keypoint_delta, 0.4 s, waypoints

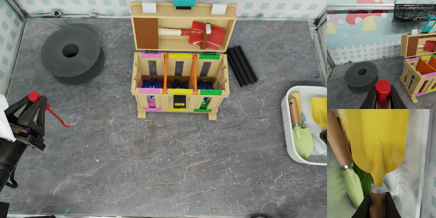R 467 647 145, 3 94 33, 100 -2 -5, 21. L -268 443 173, 28 13 95, 96 0 -28, 18. Camera 729, -1 94 33, 100 1 0

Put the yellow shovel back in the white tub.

R500527502523496507480496510 L500500500483500505517500495
